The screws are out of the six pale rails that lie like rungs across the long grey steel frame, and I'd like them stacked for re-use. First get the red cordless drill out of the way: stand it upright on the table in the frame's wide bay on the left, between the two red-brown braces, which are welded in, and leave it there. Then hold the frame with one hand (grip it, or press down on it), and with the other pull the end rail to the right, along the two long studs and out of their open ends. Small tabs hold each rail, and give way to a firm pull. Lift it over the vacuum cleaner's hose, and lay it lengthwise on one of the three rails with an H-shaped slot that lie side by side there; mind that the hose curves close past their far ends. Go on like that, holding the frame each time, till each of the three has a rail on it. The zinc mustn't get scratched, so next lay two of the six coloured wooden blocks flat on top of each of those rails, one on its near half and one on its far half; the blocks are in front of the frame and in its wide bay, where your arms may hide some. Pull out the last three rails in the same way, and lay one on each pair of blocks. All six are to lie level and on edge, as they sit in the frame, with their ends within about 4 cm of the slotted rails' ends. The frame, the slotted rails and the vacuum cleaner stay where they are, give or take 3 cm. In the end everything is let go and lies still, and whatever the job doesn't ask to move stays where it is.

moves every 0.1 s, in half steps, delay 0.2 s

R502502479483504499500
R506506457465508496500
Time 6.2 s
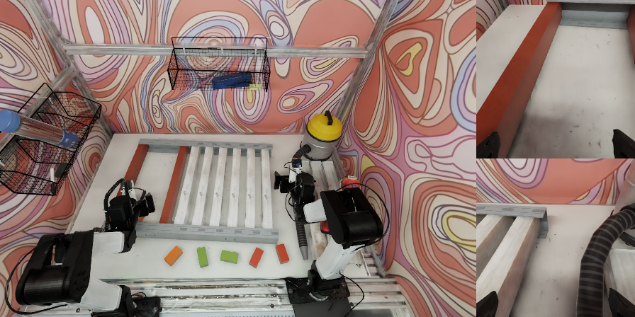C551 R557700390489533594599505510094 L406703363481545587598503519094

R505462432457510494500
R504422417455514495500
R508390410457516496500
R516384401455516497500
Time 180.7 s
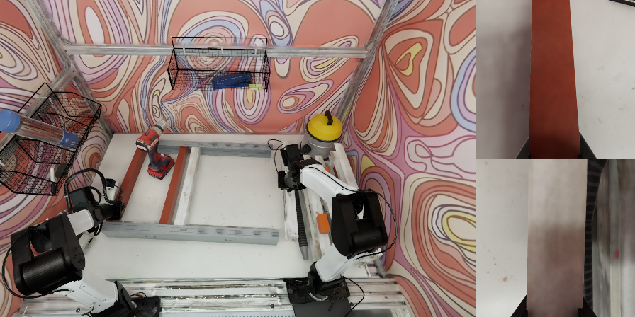C551 R557695374507591541600496493034 L387714359504576565600500494030

R511434432479480515490 L495520483488496502490
R544470416482476516490 L495520483488496502490
R568494413482474516490 L495520483488496502490
R584514425488476514490 L495520483488496502490
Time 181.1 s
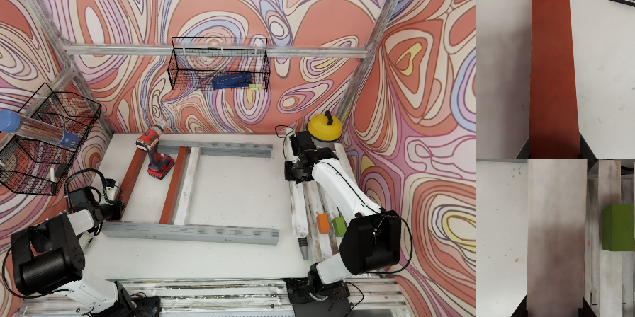C551 R560679370505590544600497496034 L387714359504576565600500494030

R588528440491476511490 L495520483488496502490
R588534459495480510490 L495520483488496502490
R588530472498482509490 L495520483488496502490
R563532481499484511490 L495520483488496502490
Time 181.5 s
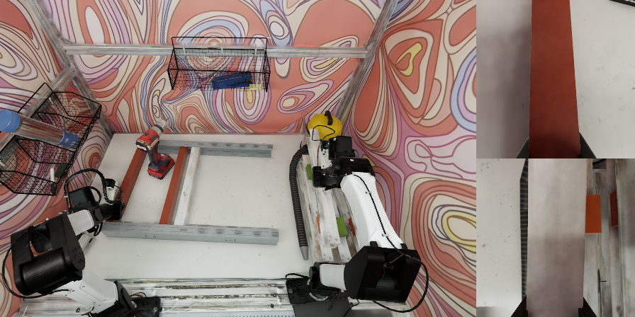C551 R585674359508588546600494494034 L387714359504576565600500494030

R540534486500486513490 L495520483488496502490
R501534498499484517490 L495520483488496502490
R479532506498482520490 L495520483488496502490
R469530509498484520490 L495520483488496502490
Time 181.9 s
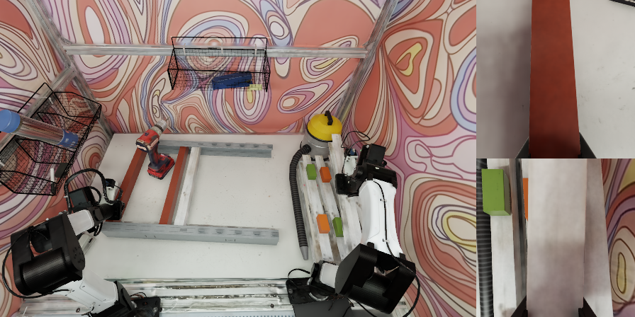C551 R598674354513588546599490491034 L387714359504576565600500494030

R469530509498486521490 L495520483488496502490
R469530509498488521490 L495520483488496502490
R470530511498488521490 L495520483488496502490
R472526511498490521490 L495520483488496502490
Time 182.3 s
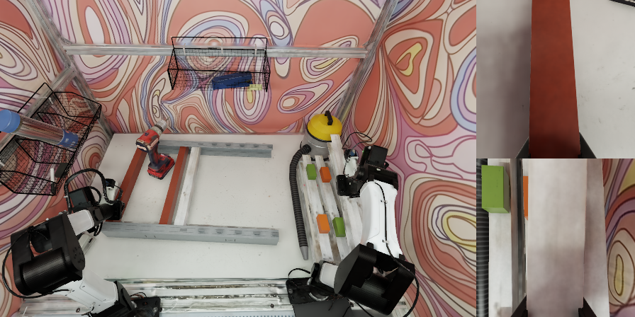C551 R599675354512588546599489494034 L387714359504576565600500494030

R474520512499492519490 L495520483488496502490
R480512508500494515490 L495520483488496502490
R483504505501496510490 L495520483488496502490
R490500503502498506490 L495520483488496502490
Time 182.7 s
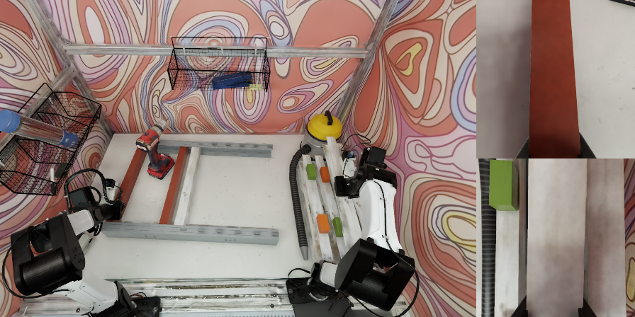C551 R597678355506589545600495497034 L387714359504576565600500494030

R494500502 L495520483488496502490
L493520483488494502490
L495520483488496502490
L495520483488496502490
